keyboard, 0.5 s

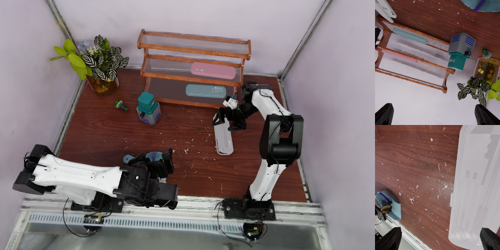R 177 786 463, -54 84 -6, 84 54 3, 87. L -92 655 269, 11 50 86, -95 30 -5, 88. Camera 883, 2 86 51, 100 -2 0

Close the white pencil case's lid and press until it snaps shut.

R> w1
